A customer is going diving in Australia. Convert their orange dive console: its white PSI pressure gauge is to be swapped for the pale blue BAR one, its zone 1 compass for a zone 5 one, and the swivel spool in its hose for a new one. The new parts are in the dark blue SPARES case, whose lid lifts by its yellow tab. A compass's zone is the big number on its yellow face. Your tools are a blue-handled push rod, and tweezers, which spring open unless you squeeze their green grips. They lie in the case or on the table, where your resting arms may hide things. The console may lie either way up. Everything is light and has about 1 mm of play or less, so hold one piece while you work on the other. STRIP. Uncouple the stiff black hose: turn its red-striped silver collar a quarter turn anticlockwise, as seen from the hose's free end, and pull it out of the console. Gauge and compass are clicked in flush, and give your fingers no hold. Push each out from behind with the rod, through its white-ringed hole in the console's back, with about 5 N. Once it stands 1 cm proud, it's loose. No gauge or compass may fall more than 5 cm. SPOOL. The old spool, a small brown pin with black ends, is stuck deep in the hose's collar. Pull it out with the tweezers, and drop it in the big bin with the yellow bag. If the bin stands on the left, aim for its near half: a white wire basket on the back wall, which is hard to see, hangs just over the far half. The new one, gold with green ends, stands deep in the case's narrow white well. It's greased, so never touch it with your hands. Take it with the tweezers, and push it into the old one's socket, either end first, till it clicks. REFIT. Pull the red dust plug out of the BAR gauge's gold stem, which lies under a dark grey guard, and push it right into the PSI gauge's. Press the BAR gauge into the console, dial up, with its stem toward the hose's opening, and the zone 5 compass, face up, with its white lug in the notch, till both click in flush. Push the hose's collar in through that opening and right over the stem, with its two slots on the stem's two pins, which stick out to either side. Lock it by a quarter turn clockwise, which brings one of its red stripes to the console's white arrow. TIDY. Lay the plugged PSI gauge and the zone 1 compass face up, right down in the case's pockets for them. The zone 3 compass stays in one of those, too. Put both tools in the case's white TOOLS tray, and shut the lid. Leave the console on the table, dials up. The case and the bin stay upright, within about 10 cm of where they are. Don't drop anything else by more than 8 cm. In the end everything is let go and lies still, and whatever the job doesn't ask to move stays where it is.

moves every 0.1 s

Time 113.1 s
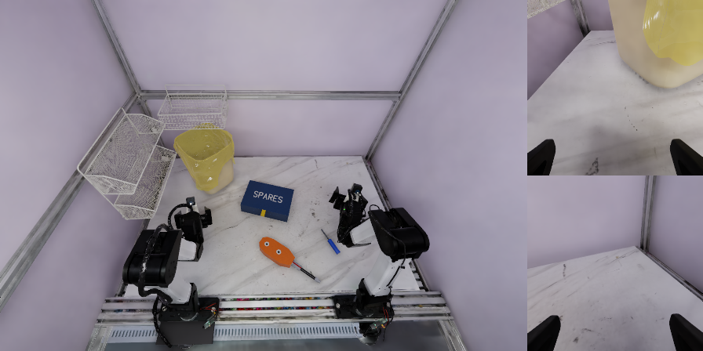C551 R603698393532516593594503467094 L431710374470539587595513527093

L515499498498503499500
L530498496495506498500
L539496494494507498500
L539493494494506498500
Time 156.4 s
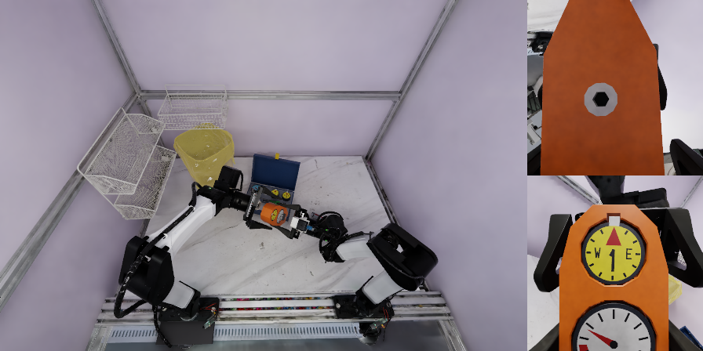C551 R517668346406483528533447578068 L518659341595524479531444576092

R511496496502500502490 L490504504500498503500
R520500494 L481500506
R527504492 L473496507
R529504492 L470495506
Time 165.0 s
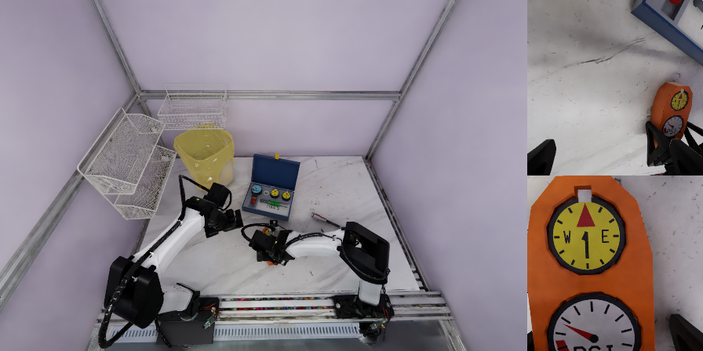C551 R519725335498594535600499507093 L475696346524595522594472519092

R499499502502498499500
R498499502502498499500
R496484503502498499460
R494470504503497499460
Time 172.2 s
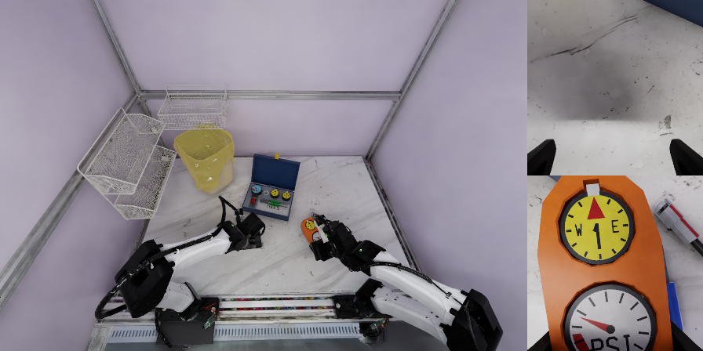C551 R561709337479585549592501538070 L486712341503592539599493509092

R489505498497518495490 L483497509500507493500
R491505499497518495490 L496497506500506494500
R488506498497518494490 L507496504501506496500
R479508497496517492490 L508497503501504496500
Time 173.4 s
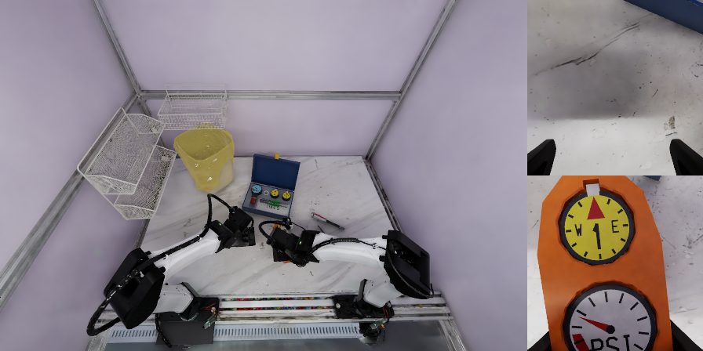C551 R528715332490593536599505513070 L484712343511592539599487504092

R515518497500506488490
R522518498501504489490
R525519500502503489490
R525517500502502489490
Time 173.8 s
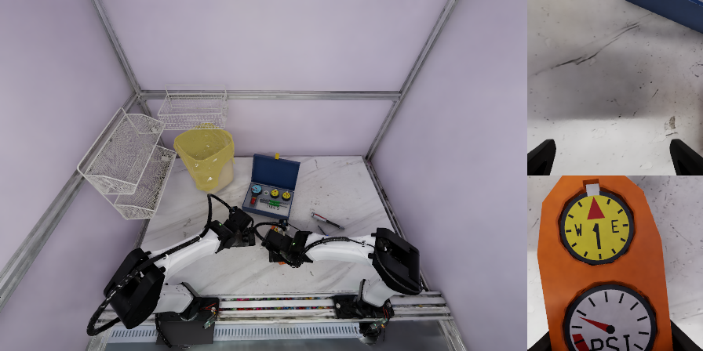C551 R526717332491593536599506510070 L484712343511592539599487504092

R528519499502502488490
R530520498501502487490
R530521498501501487490
R530522498501501487490
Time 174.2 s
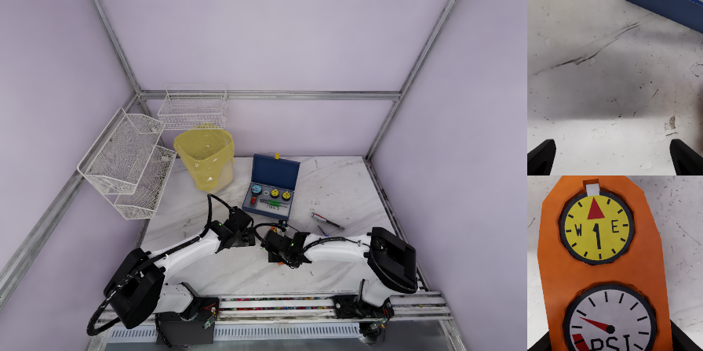C551 R525720332491593536599506509070 L484712343511592539599487504092

R531522498501501487490
R531519498502501487490
R530516498502501487490
R530514498502501487490
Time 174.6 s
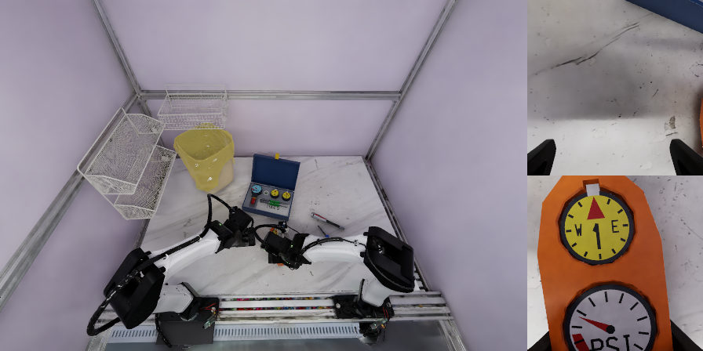C551 R525722332490593536599507509070 L484712343511592539599487504092

R530513498501501487490
R531513498501501487490
R532512497501501487490
R529510498502501488490
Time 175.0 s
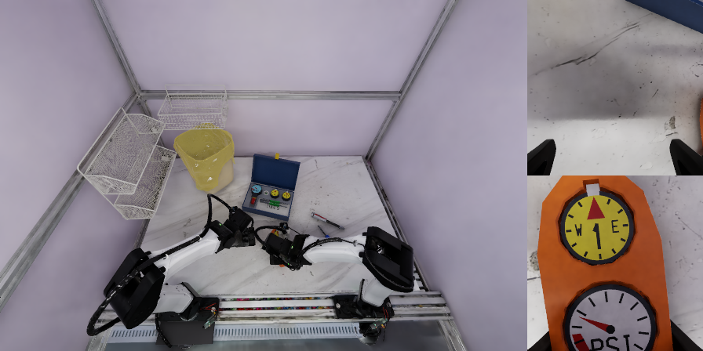C551 R528724331494593536600503509070 L484712343511592539599487504092

R523506500502501490490
R513502502502501493490
R507500502501500496490
R504500501
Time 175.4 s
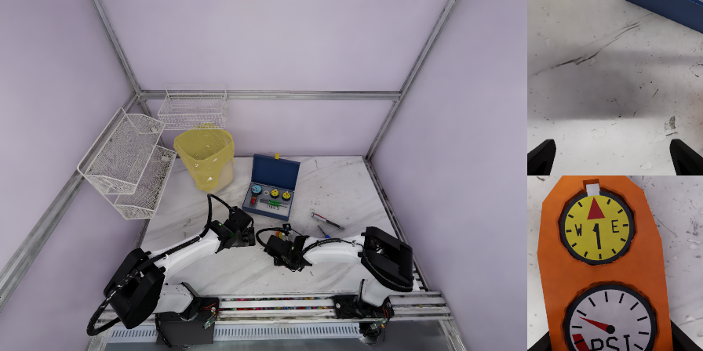C551 R533725332501593537600496508070 L484712343511592539599487504092

hold
hold
hold
hold
R499499500500500501524
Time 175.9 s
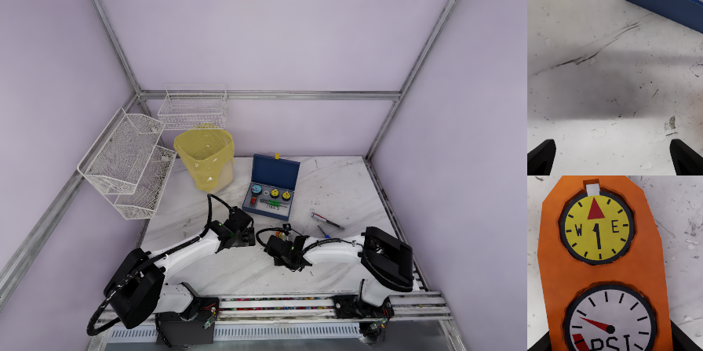C551 R533725332501593538600495508071 L484712343511592539599487504092

R499499499500500501524
R499500499500500501521
R498500498
R498500498
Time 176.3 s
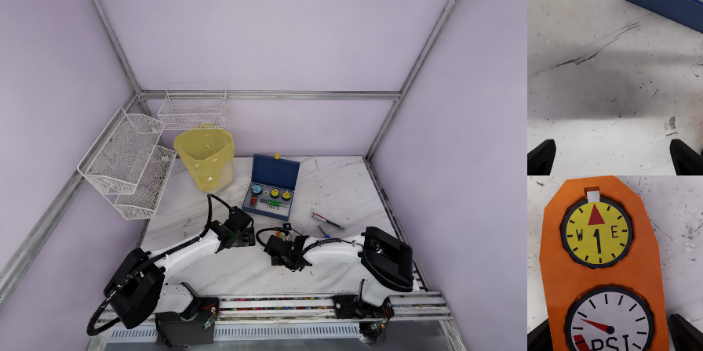C551 R533725332501592539600495508092 L484712343511592539599487504092

R499501498
R499501498
R499501498
R499486497500499504500
R499470497503499508500
R500471497503499507500
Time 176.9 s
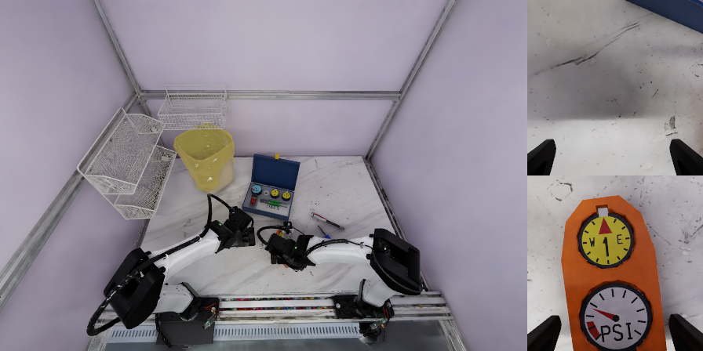C551 R531719333495591541600502508092 L484712343511592539599487504092

R505471498504498506500
R511474497504496504500
R522482499504494502500 L514497497500498502500
R529487503505492501500 L528494494500497503500
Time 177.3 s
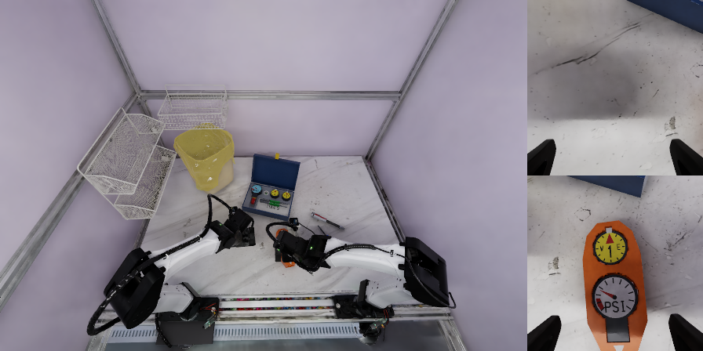C551 R534709332486588546599509512092 L485712342510592538599487504092

R533496506505491498500 L541492493501495504500
R524501505503492498500 L533491498501494503500
R522502506503490498500 L529492499502492504500
R524502507504488499500 L529494497501491505500
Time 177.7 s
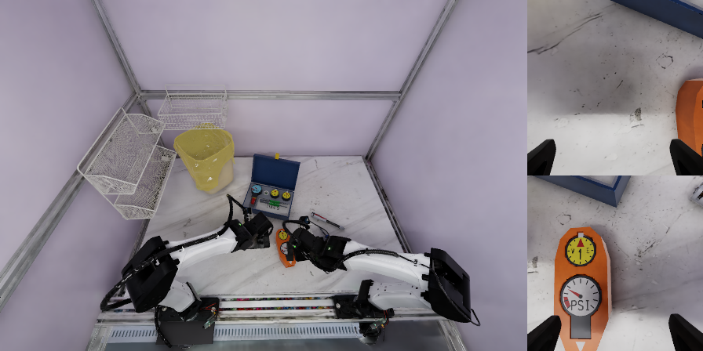C551 R545708334485586549598507518092 L498710340508592539599489505092

R532503508505487499500 L536494496502491506500
R523502506504488499500 L529496495502493505500
R520501506504487499500 L526498496502492506500
R521502507504486499500 L527500495502491507500
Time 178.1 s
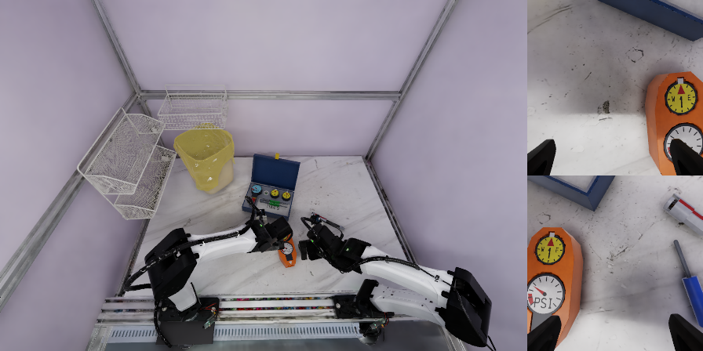C551 R556708337482584551597505525092 L510709338503592540599493510092

R529503508505485499500 L535501494502491507500
R520502506504487500500 L527502493502493506500
R517501506505484500465 L524503493501493507500
R518502506505483499465 L525504494501492507500
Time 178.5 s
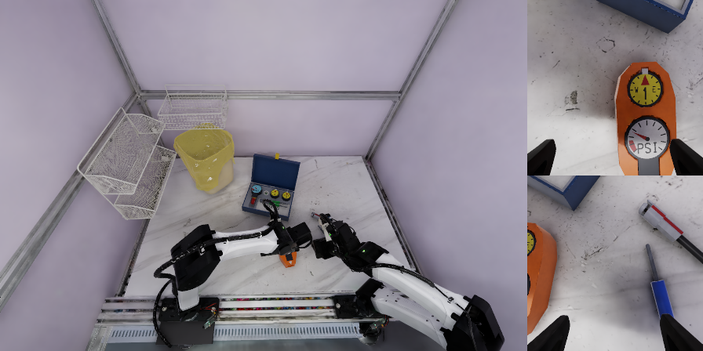C551 R567709339479582553595503532068 L522709336499592540599495514092

R525502507505483500481 L532505494502492508500
R517501505505484500500 L524506493502494507500
R511503504506482500477 L509504494502496507500
R508507502507482501477 L494502497501497507500
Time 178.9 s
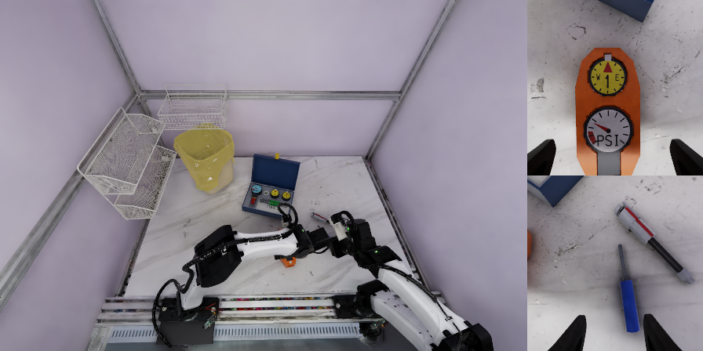C551 R577710341477580556592500538042 L532711334496591541598497518092

R509507504507484502487 L491501501501497506500
R505503505508486502500 L493501501501498505500
R496502506510487503500 L495501502502499505500
R492504505511489503500 L496501502502499504500
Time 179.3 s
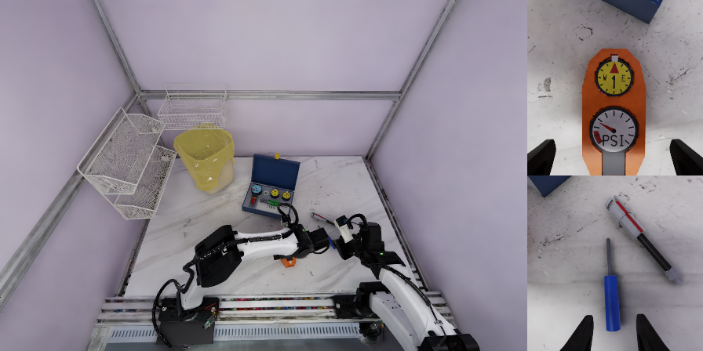C551 R582713342473577558589498545036 L531710335493591541598499519092

R491507504510492504500 L496501501501499504500
R492503506510494504500 L497501500
R493501508511496504500
R494500508511496504500
